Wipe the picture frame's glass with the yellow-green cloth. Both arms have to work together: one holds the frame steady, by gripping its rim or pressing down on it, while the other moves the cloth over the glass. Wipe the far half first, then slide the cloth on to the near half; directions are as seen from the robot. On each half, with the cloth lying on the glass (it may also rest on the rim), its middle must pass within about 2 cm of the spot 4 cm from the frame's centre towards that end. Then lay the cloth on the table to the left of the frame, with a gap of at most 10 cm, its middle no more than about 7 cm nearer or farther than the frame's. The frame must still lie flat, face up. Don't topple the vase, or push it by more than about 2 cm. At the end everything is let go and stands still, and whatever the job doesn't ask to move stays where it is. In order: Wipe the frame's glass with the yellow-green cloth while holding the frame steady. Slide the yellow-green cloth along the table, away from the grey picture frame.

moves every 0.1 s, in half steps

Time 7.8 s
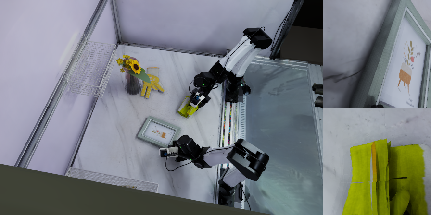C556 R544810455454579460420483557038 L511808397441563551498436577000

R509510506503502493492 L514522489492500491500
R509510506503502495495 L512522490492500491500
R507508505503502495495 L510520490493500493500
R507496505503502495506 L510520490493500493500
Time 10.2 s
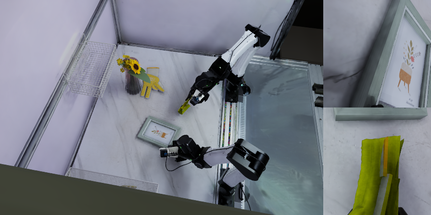C556 R537792453443581484426458552033 L511808397441563551499437577000

R451434477487506529500 L510520490494498491500
R453436476487504527500 L510518490495498493500
R452436474487504527500 L510518490495498493500
R454436474487504527500 L510518490495498493500
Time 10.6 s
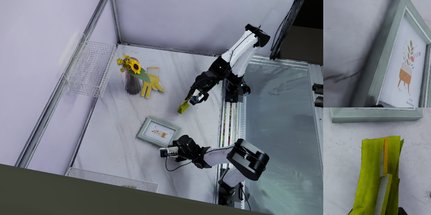C556 R536790453441579484427456553033 L511808397441563551499437577000

R457442476488504525500 L510518488495498493500
R468458482490502520500 L510520490494498491500
R479476488492502512500 L510520490494498491500
R490488492495500507500 L510520490495498493500
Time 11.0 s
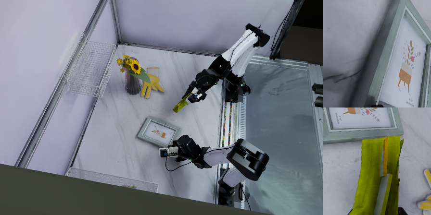C556 R531784451434573481432453556033 L511808397441563551499437577000

R495494497 L510518490495498493500
L510518490495498493500
L510518490495498493500
L510520490494498491500
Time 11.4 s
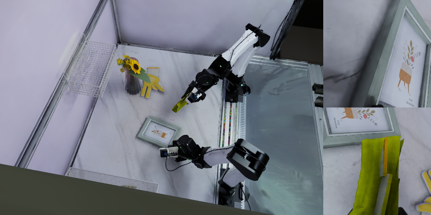C556 R531784450433572481433452556033 L511808397441563551499437577000

L510518490495498493500
L510520490494498491500
L510520490494498491500
L510518490495498493500
L510520490495498493500
L510520490494498491500
L510520488494498491500
R475504486 L510518490495498493500
R448506473 L510520490494498491500
R425506461 L511518492495498493500
R412498456 L510520490495498493500
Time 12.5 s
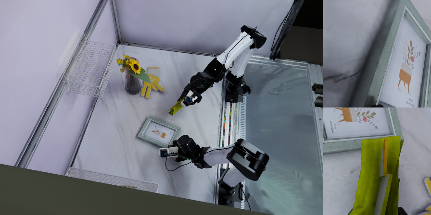C556 R526786447435574482431453555033 L511808397441563551499437577000

R410492454 L510518490495498493500
R410492454495500505500 L510518488495498493500
R412496456 L510518490494498491500
R413500458 L510518490495498493500
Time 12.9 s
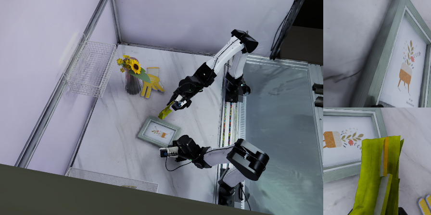C556 R511786440434573482432452556033 L511808397441563551499437577000

R415502459 L510520490495498493500
R413502460 L510520490494498491500
R413506462 L510518490494498491500
R414508464 L510518490495498493500
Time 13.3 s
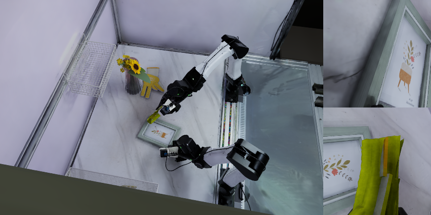C556 R496786433433571481433452556033 L511808397441563551499437577000

R416512473 L510518490495498493500
R415516482 L510518490495498493500
R416520487 L510518490495498493500
R421526493503498495500 L510520490494498491500
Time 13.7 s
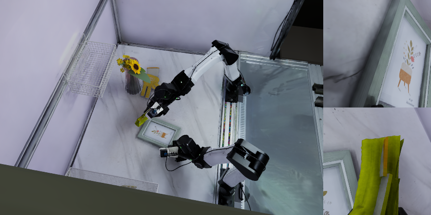C556 R482785429431570480434451557033 L511808397441563551499437577000

R432530495505498493500 L510520490494498491500
R445534498505498493500 L510518490495498493500
R455532498505498493500 L510520490495498493500
R469538500503498493500 L510520490494498491500
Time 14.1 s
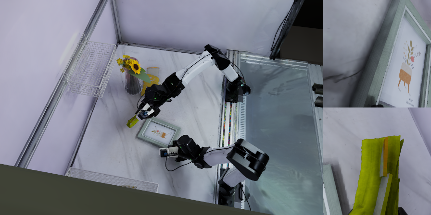C556 R472787428431570481434451556033 L511808397441563551499437577000

R478540502503498493500 L510518488495498493500
R484542503503500493500 L510518490495498493500
R484538501501500494500 L510520490494498491500
R484534501 L510520490494498491500
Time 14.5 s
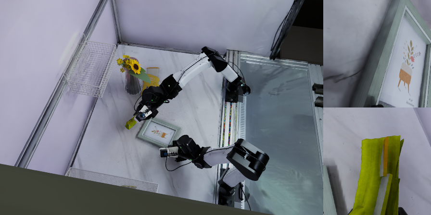C556 R470791428433571481433451556033 L511808397441563551499437577000

R484530501 L510520490495498493500
R482530501 L510518490495498493500
R482528501 L510518490495498493500
R486524501 L510520490494498491500
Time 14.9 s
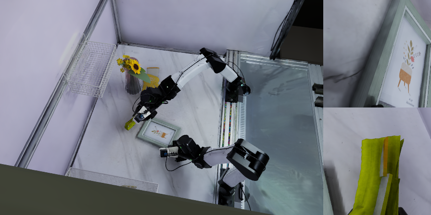C556 R469793428433572481432452556033 L511808397441563551499437577000

R490520500500500498506 L510520490494498491500
R490516500 L510520490494498491500
R490514500 L510518490495498493500
R490514500 L510518490495498493500
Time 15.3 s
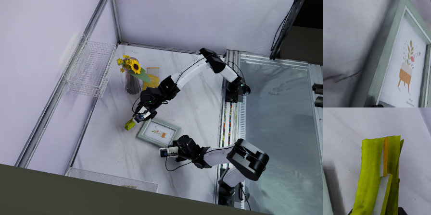C556 R468794428434572481432452556033 L511808397441563551499437577000

R490514500 L510518490495498493500
R492514501 L510520490494498491500
R496510501 L510520490494498491500
L510520490494498491500
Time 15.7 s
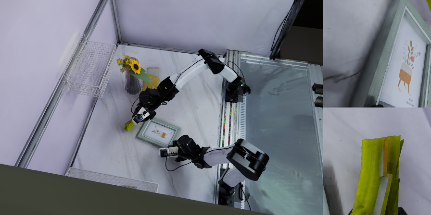C556 R468796429434573481432453556033 L511808397441563551499437577000

L510518490495498493500
R498496498 L510518490495498493500
L510518490495498493500
L510520490494498491500
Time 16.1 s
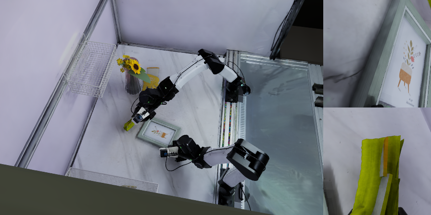C556 R467795428434573481432453556033 L511808397441563551499437577000

L510520490494498491500
L510518490495498493500
R506520499 L510518490495498493500
R510538498 L510518490495498493500
R528546495500498498500 L510518490495498493500
R549552491500496492500 L510518490495498493500
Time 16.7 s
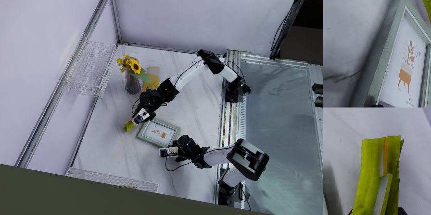C556 R468799428433572480432452556033 L511808397441563551499437577000

R567538487498492488500 L510520490494498491500
R582524482495490485500 L510520490494498491500
R586508480488484478500 L510518490495498493500
R585504478482478471500 L510520490494498491500
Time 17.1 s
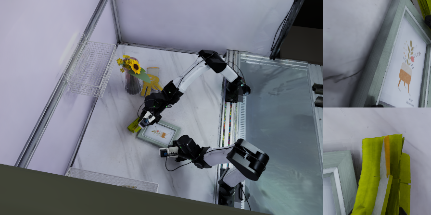C556 R476804427438575475427457553032 L511808397441563551499437577000

R582514480481472463500 L510520490494498491500
R587526485482470457500 L510520490495498493500
R591530487486470458500 L510520490494498491500
R595528486488472459500 L510520490494498491500
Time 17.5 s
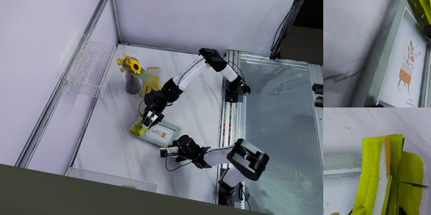C556 R480805424450577461417470548032 L511808397441563551499437577000

R610526481493478465500 L510520490494498491500
R625528474498482468500 L510518490495498493500
R636528468500486469500 L510520490494498491500
R639528459501488471500 L511518492495498493500
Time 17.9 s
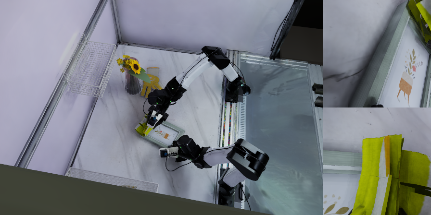C556 R488804423454578458415474545032 L511808397442564550498437578000

R618526465499490474500 L509514492495498493500
R614526466499492474500 L507512493495498495500
R601526477499494476500 L501504494
R597526484502496477500
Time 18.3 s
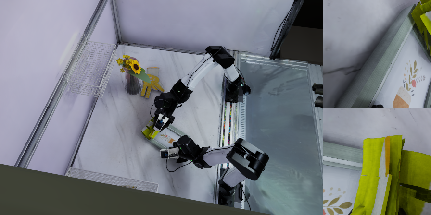C556 R495805419455578457414475544032 L512810396444567549496439579000

R591524485501494475500 L498498498
R594524480501492475500
R596524478501490475500
R601524477501490473500 L498498498
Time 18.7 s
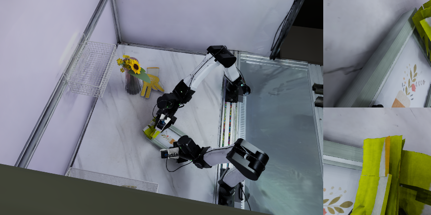C556 R497805419454578459415474546032 L513810396444567548496439579000

R601524475501488473500 L498498498
R601524473499488474500 L496498499
R601524473499486474500 L496498499
R601524473499486474500 L496498499
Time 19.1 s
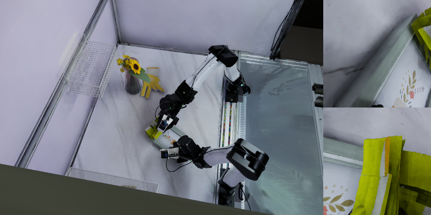C556 R500805418453578459416474547033 L512810396443567548496439579000

R595524474499486474500
R591524475499486474500
R587524477497484474500
R585524478497484474500
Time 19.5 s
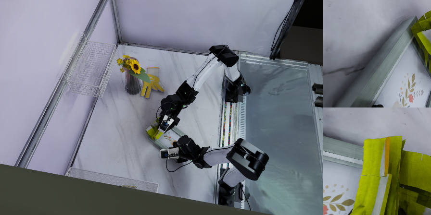C556 R501805417453579460416474547033 L512810396443567548496439580000

R585524478497484474500
R585524478499484474500
R577524479499486474500
R561522486498488478500
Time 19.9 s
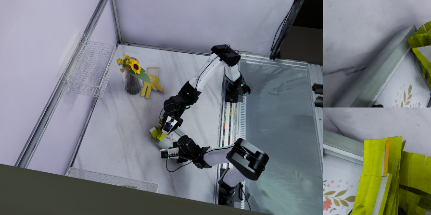C556 R506805415456579458414476545033 L512810396443567548496440580000

R548524493498490480500
R544522494499490482500
R538520495499492484500
R532520496501492485500
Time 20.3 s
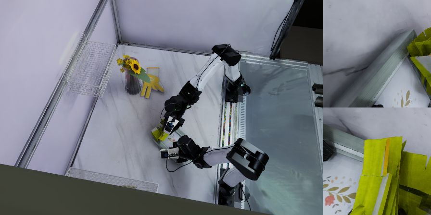C556 R508805415459580456413479544033 L512810396443567548496440580000

R526520499502494487500
R520520500502496489500
R518520501504496491500
R516520501504496491500
R517520503504496491500
R516520501504496491500
R517520503504496491500
R516520501504496491500
R517520503504496491500
R516520501504496491500
R516520501504496491500
R517520503504496491500
R517520503504496491500 L506468497
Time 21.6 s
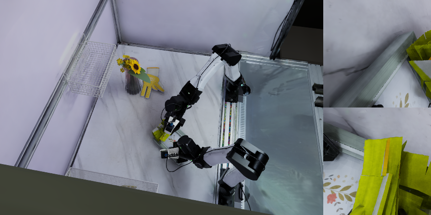C556 R509804414461580455412481543033 L512810396443567548496440580000

R516520501504496491500 L509438492
R513520504505498493500 L519426470500500498500
R497522517507504497500 L514418459
R482522532510510500500 L504408456508502509500
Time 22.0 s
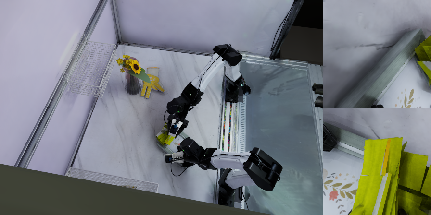C556 R515804409468580449408487537033 L520808386449576540488447584000

R477524537513512502500 L492416481513504514500
R473524538515514503500 L491420494513508516500
R473524538515514503500 L484418501516510519500
R475522537515512503500 L476408501519508525500
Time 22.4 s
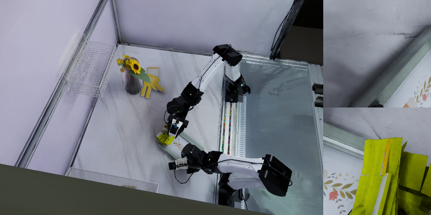C556 R515804409468580448408487537033 L525808378454581536483452586000

R478522533515512503500 L471404506520508529500
R480522532513512504500 L466406515520510529500
R479522530513510504500 L463408517520510531500
R479522530513510504500 L457408520520508533500
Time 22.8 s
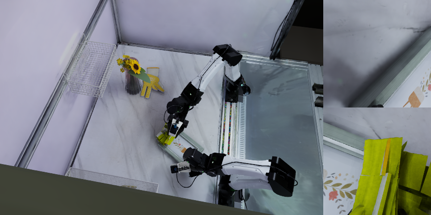C556 R515804409468580448408487537033 L528807374457583536482453586000

R479522530513510504500 L455406521521508535500
R479522530513510504500 L453406521521508535500
R479522530513510504500 L451404520519508535500
R479522530513510504500 L449408522519508537500
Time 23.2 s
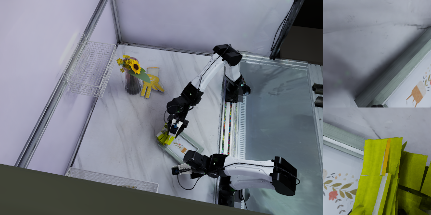C556 R515804409468580448408487537033 L530806372459583536481453586000

R479522530513512504500 L448410526520508539500
R479522530513512504500 L445412531520506539500
R479522530513510504500 L443414531520506539500
R481522530513510504500 L443414531520506539500
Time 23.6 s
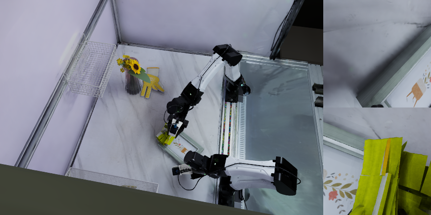C556 R515804409468580448408487537033 L530805372459583537482453586000

R481522530513510504500 L443414531520506539500
R479522530513510504500 L444420529517504537500
R479522530513510504500 L451438522514502530500
R481522530513510504500 L462460515510500522500
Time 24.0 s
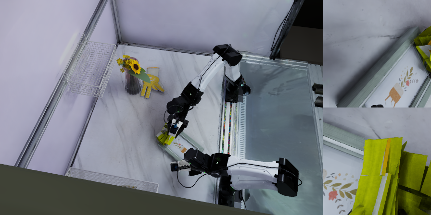C556 R515804409468580448408487537033 L526797374452576543489446584000

R479522530513510504500 L473474509507500515500
R479522530513510504500 L479482506504500511500
R479522530513510504500 L486488503501498508500
R479522530513510504500 L490492502
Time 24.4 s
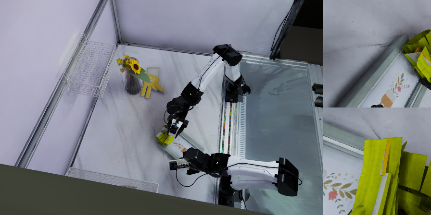C556 R515804409468580448408487537033 L523795375448573545492444582000

R479522530513510504500 L496496501
R479522530513510504500
R479522530513512504500
R479522530513512504500
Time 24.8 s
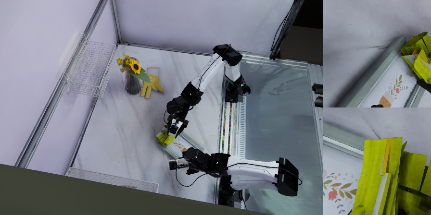C556 R515804409468580448408487537033 L523794375447572545493443582000

R479522530513510504500
R481522530513510504500
R481522530513510504500
R479522530513510504500 L515514495494500491500
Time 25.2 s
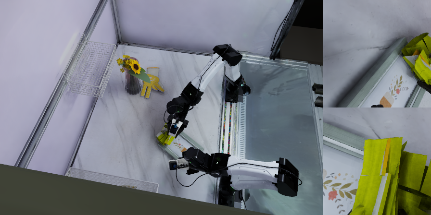C556 R515804409468580448408487537033 L523794375447572544492443582000

R481522530513510504500 L529524490489500484500
R481522530513510504500 L540536486484500479500
R481522530513510504500 L546544483481500475500
R481522530513510504500 L539550482483500477500
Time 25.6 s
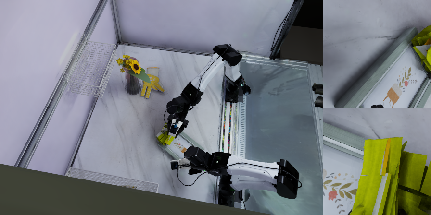C556 R515804409468580448408487537033 L526797375451577541490448585000

R479522530513510504500 L532550484486498480500
R481522530513510504500 L524548485490498488500
R481522530513510504500 L522550490492500489500
R479522530513510504500 L519546490494500491500
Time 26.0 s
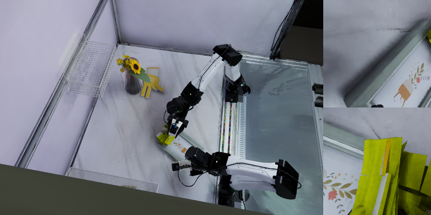C556 R515804409468580449408487537033 L528801374455581538487452587000

R479522530513510504500 L513536493497500493500
R479522530513510504500 L509530494
R479522530513510504500 L509530494
R479522530513512504500 L511532494
